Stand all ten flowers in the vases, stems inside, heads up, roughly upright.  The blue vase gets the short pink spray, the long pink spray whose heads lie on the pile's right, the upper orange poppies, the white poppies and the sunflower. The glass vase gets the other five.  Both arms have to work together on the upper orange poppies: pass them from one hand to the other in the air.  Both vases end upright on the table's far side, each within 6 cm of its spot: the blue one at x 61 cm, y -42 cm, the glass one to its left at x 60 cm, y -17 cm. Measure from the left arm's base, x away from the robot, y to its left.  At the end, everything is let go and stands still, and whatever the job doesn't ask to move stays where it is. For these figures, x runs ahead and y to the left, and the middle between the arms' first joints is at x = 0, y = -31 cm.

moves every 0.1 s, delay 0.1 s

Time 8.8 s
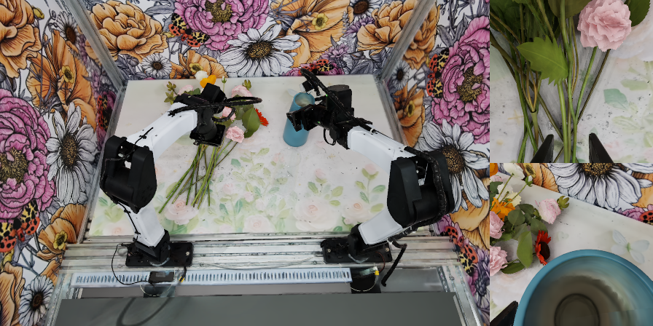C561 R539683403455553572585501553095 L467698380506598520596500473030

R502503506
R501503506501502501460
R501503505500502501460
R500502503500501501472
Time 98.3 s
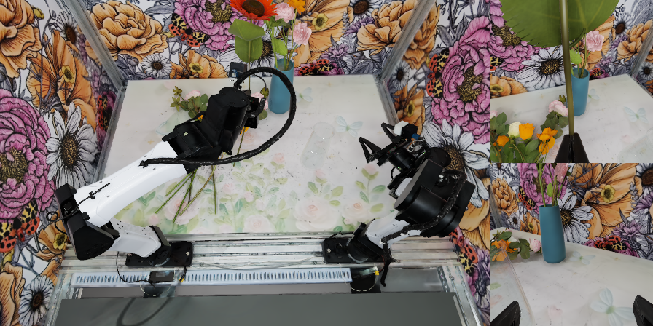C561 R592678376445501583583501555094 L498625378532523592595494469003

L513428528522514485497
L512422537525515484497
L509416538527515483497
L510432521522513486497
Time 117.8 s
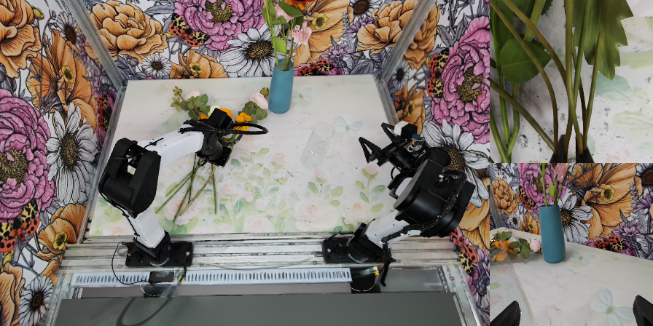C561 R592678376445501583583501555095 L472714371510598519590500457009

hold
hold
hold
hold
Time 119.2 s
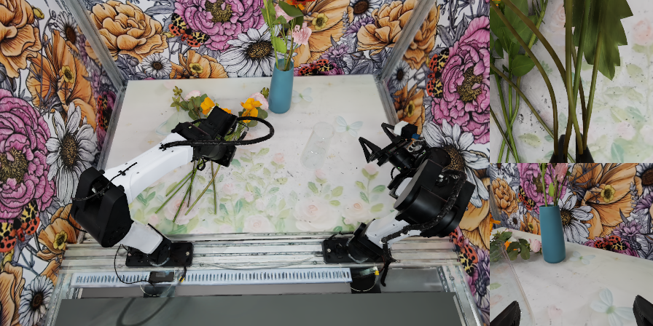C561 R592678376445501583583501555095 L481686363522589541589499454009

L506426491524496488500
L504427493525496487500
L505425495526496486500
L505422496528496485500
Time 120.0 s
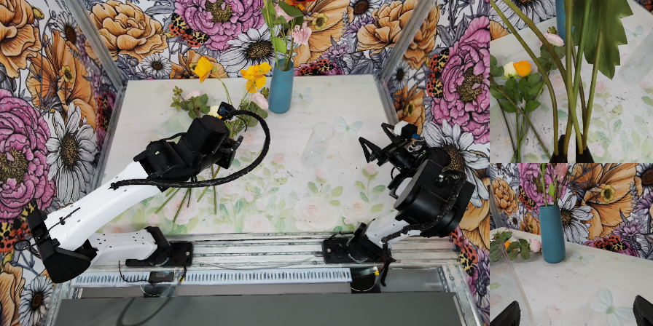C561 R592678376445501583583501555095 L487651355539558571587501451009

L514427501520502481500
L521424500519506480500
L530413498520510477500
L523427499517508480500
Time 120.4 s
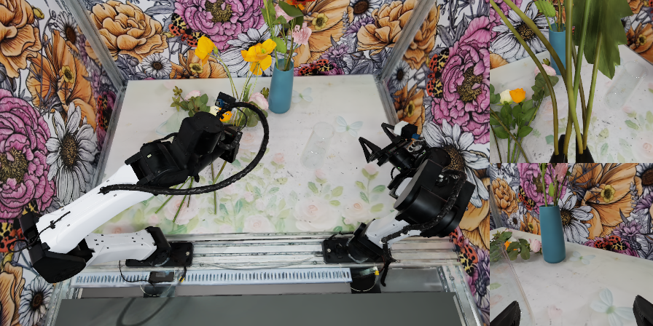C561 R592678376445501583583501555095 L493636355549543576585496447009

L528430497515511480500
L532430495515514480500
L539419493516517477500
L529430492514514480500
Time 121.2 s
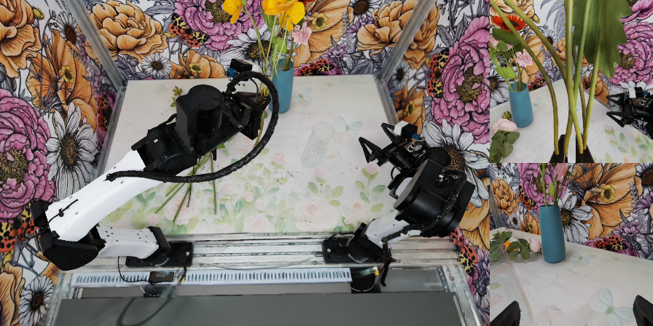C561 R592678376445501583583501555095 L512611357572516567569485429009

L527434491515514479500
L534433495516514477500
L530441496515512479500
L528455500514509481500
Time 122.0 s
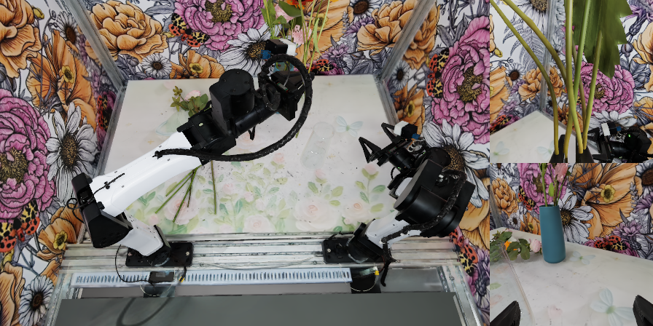C561 R592678376445501583583501555095 L534605364582495557555483418009

L516476503511502485500
L513480501510502486500
L510481499509502487500
L509483498508502488500
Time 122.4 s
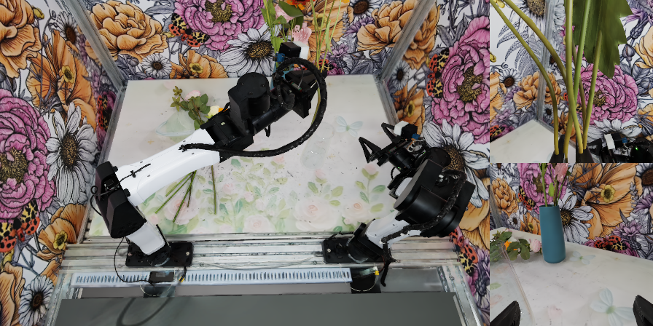C561 R592678376445501583583501555095 L541608368582488556554483417009

L506484496507502490500
L505486495506502491500
L503485495506502492500
L503485495506502492500
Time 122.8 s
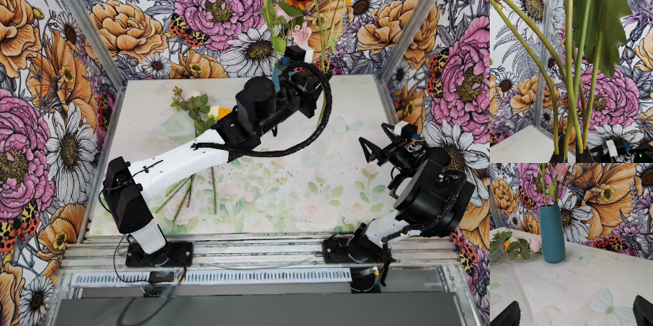C561 R592678376445501583583501555095 L544610369582485556553483417009

L503486495505502493500
L503487495505502493500
L503487494505502493500
L503487494505502493500
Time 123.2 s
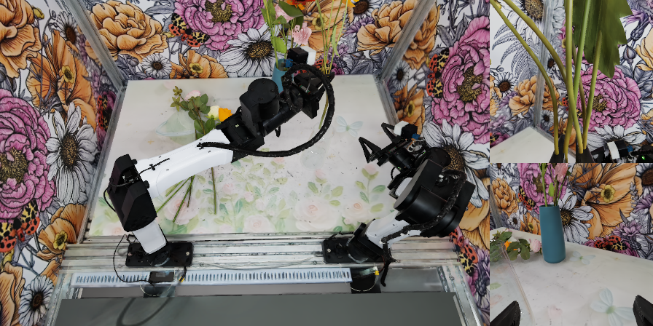C561 R592678376445501583583501555095 L546612371582484555553483417009

L501485493505502493500
L499484493505502493500
L498482492505502493500
L498482492505502493500
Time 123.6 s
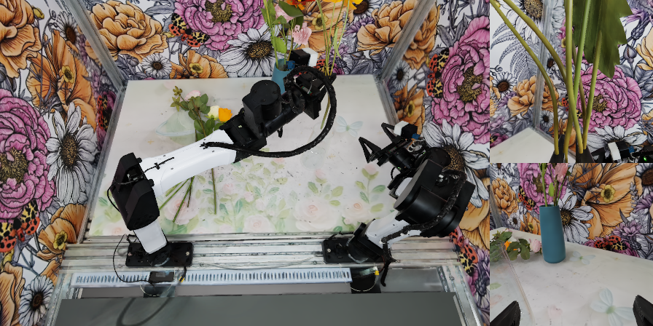C561 R592678376445501583583501555095 L547612371582483555553483417009

L498482492505502494500
L498483492504502494500
L498485492504502495500
L498488494503501496500
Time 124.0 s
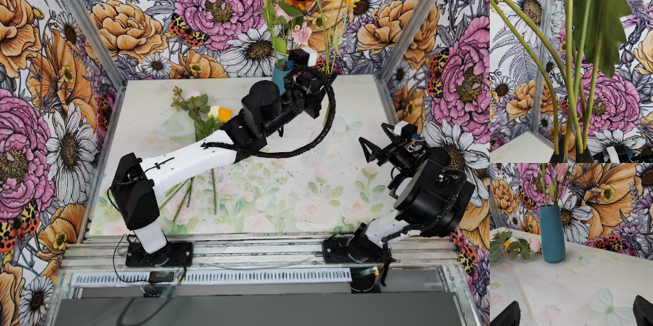C561 R592678376445501583583501555095 L547610370581479554552483416009

L498491496502501498500
L498493497
L498495498
L497496499
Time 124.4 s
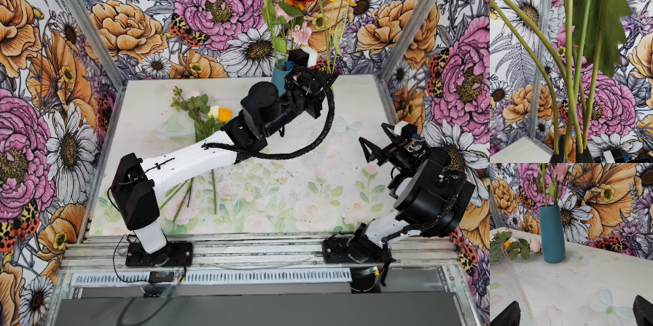C561 R592678376445501583583501555095 L547609369582477553551484415009

L497496499
L497496499
L497496499
L497496499
L498496499
L498496499
L498497500
L499498500
hold
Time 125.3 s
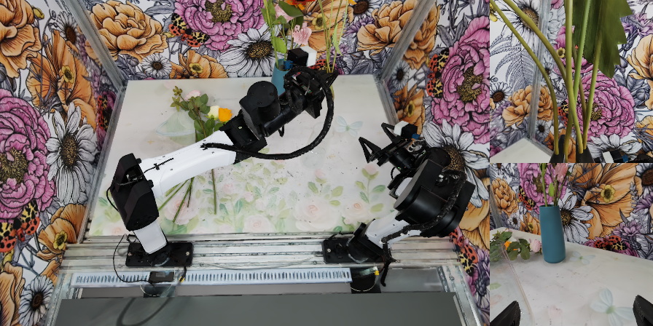C561 R592678376445501583583501555095 L547608369582476553550484415009

hold
hold
hold
hold
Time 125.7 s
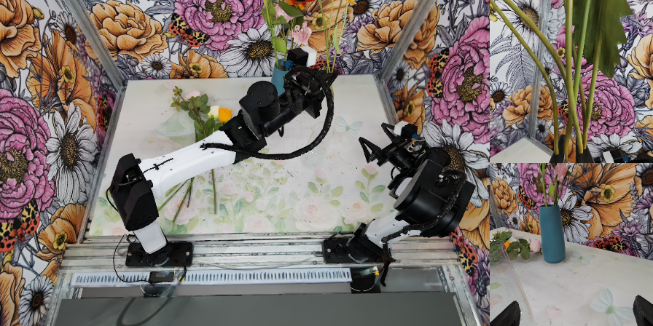C561 R592678376445501583583501555095 L547608369582477553551484415009

hold
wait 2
L500510502500502499500
L500522504500504499500
L503536506501507500500
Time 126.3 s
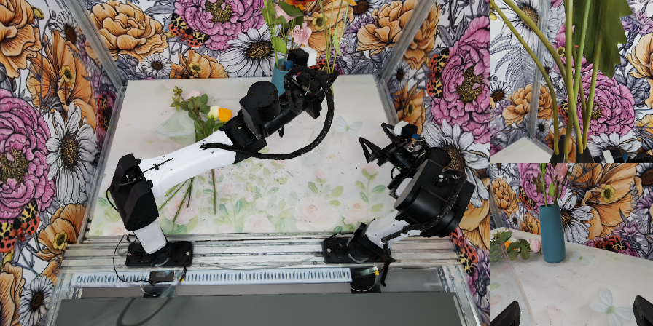C561 R592678376445501583583501555095 L547609368583477552549485414009

L504547509501509501500
L507548512501510501500
L513552513500512502500
L519557513499513504500
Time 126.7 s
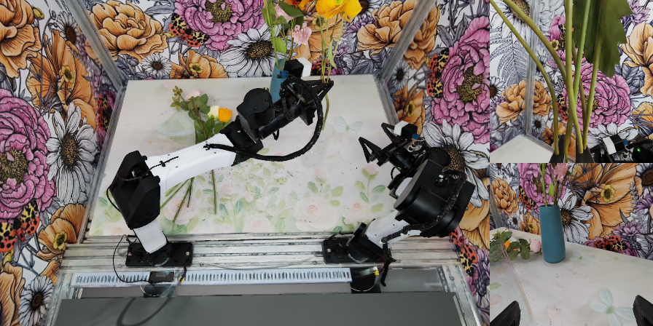C561 R592678376445501583583501555095 L547619371587477544543488410009

L521560513498513506500
L522559513497512508500
L522556513496511510500
L523553512496511511500
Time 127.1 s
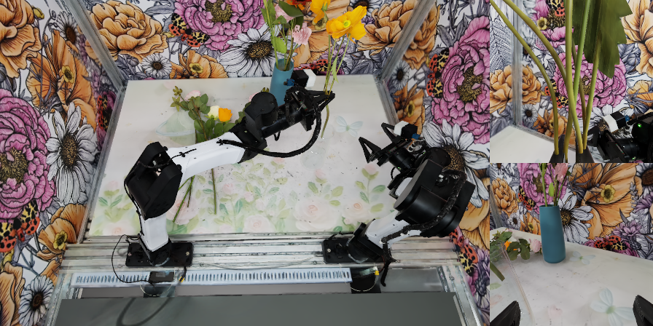C561 R592678376445501583583501555095 L554637374593487533532489406009

L523547512496510512500
L517536510497507510500
L514538509496506512500
L513539509495505512500
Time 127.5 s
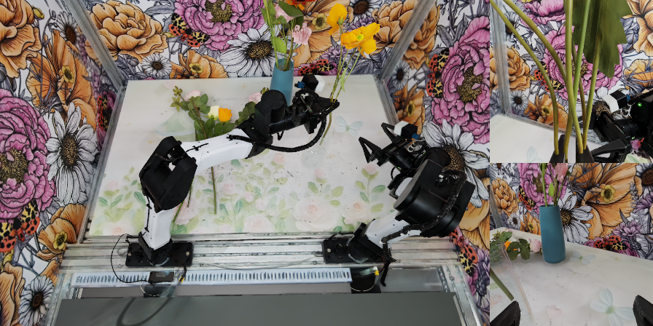C561 R592678376445501583583501555095 L560643375597495525525490404009

L511537510495503511500
L509539511495503511500
L508540510494502512500
L508537510495502511500
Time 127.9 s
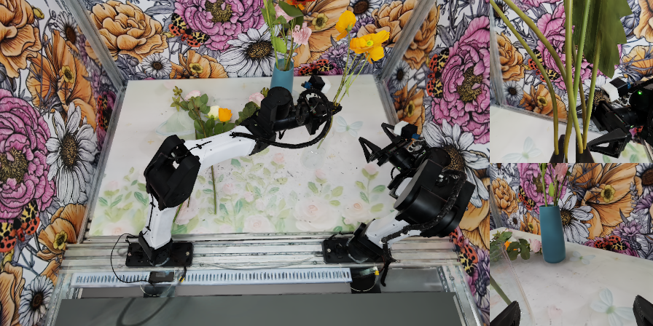C561 R592678376445501583583501555095 L562648376597502522522489403009

L506533509495501509500
L505532509496501508500
L505532509496501508500
L506531509496501508500
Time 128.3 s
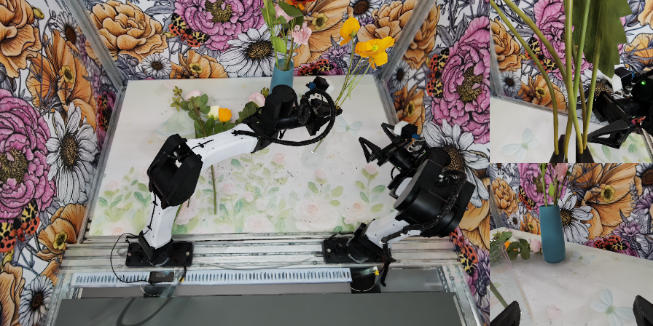C561 R592678376445501583583501555095 L563651376597508521522488403009

L506531509496501508500
L505530509496502508500
L504528509496501506500
L503526508496501505500
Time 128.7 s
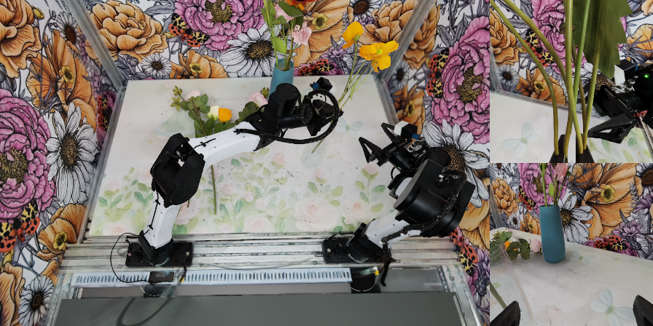C561 R592678376445501583583501555095 L565653377597513519520488403009

L501524508497500504500
L501522508497500504519
L501520509498499503519
L501520508497499503513
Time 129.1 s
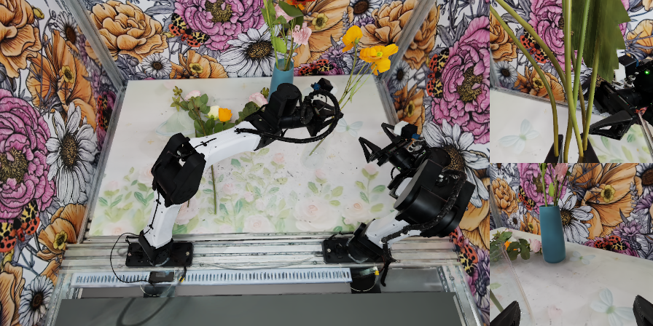C561 R592678376445501583583501555095 L565655377597514518520488403027

L501519507497499503500
L501514505
L500506502
hold
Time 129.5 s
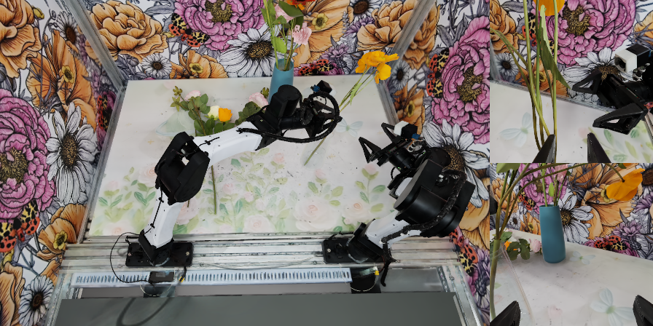C561 R592678376445501583583501555095 L565660379597518519521486403027

L500497499
L500497499
L500498500
L500498500
L500498500
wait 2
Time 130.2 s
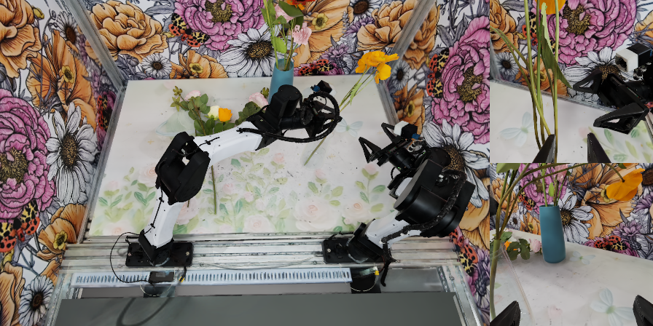C561 R592678376445501583583501555095 L565660379597518519521486403027

hold
L487496497
L474493494
L460491492
L452482489
L453473488503500497500
L454476489501497498500
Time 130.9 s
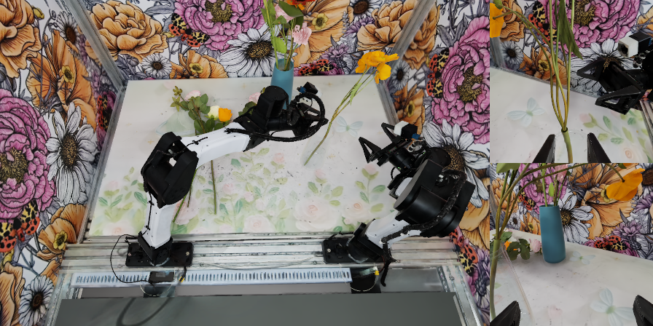C561 R592678376445501583583501555095 L551660378596521520524483404027

L454485491498495500500
L459495494496494502500
L461506499491490505500
L463514503487486508500
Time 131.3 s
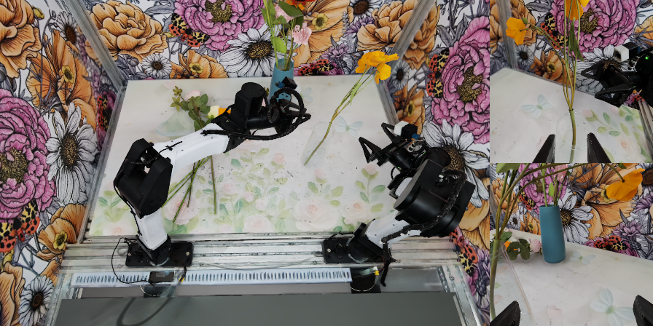C561 R592678376445501583583501555095 L539655378594521525529482406027

L461521506484482510500
L459523508482480511500
L456525509481479512500
L455526509481478512500
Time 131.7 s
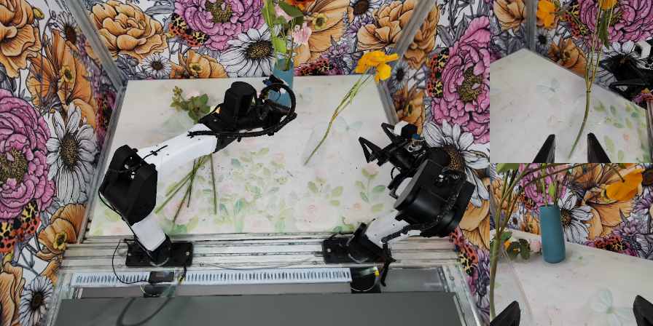C561 R592678376445501583583501555095 L528658381587533537546472416027

L455528509481478512500
L455529508481478512500
L454529507480478513505
L454526507481478512505
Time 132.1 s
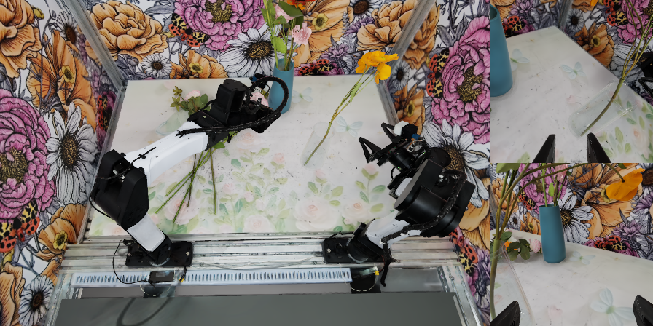C561 R592678376445501583583501555095 L516665385574549546565465433030

L454520507482478512500
L455514508483478511500
L455512507484478511500
L455515507483478511500
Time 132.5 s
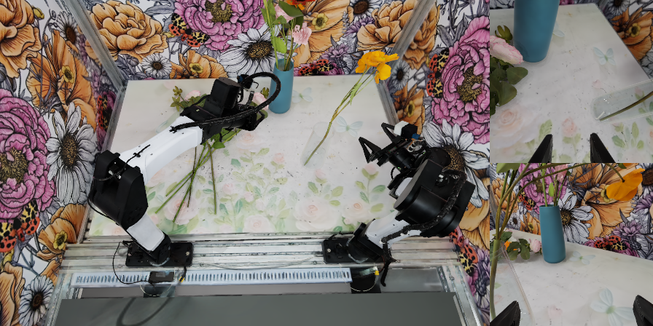C561 R592678376445501583583501555095 L502670389557565551582462457032

L455522505482479512500
L455526505481479513500
L455531505479479514500
L455533504478478514500
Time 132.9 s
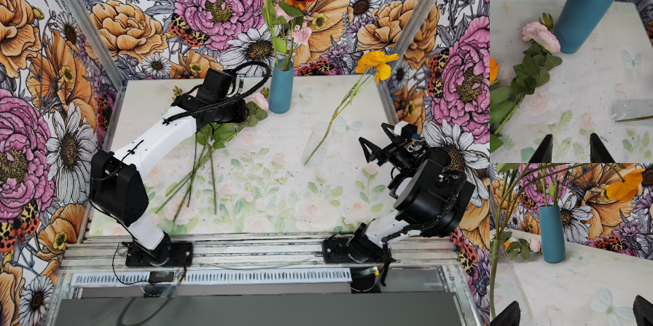C561 R592678376445501583583501555095 L490673393541577549591465479032

L454532503479478514505
L454531501479478514505
L453530499479479514500
L453529499478479514500
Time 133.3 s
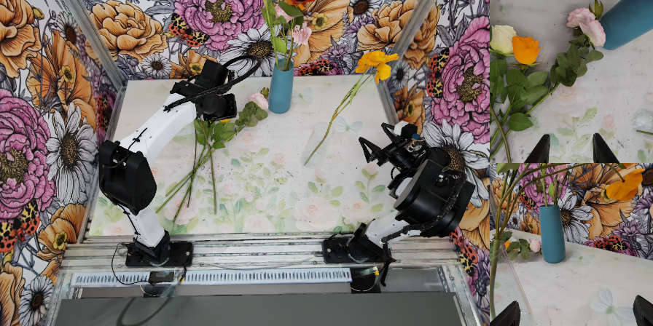C561 R592678376445501583583501555095 L479678397524587542596472504037

L452529498478479514500
L455528496478480514500
L464524490482484512500
L469522488483487511500
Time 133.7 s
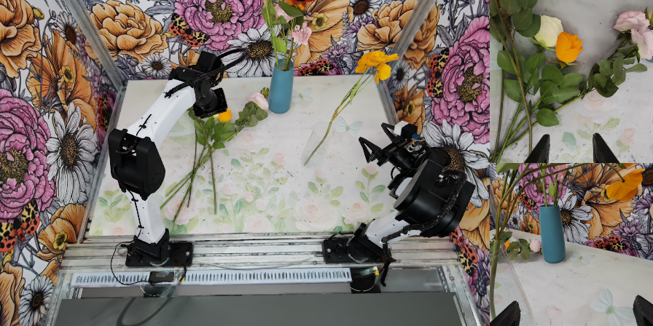C561 R592678376445501583583501555095 L469683400512594533595480523037

L472519487485488510500
L473518490486489510500
L474518490486490510500
L478516488488492509500
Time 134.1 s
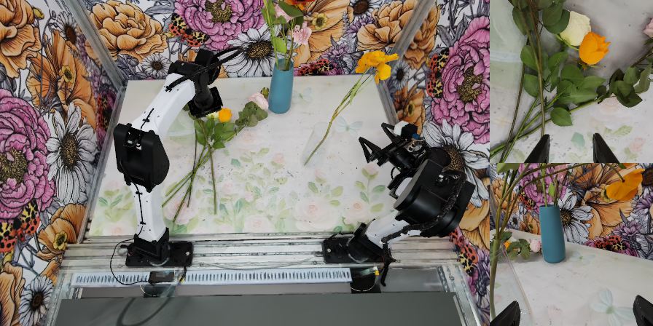C561 R592678376445501583583501555095 L464685401505596526593487533037

L481515487489494508500
L482514486489494508500
L482513489489494508500
L481514490489493508500
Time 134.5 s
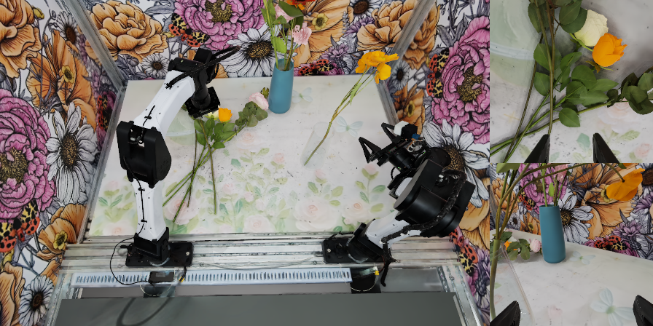C561 R592678376445501583583501555095 L461686401501597522592490538037

L480515489489493508500
L483514487490495507500
L486512486491497506500
L489511486492498506500
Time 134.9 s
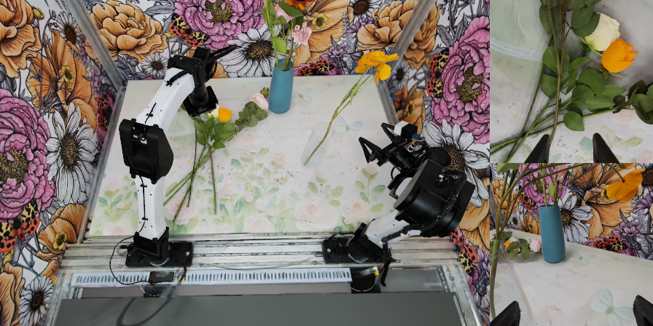C561 R592678376445501583583501555095 L458687401499598519591493542037

L490510487492498506500
L491510487493498506500
L491510488493498506500
L492510489494499505500
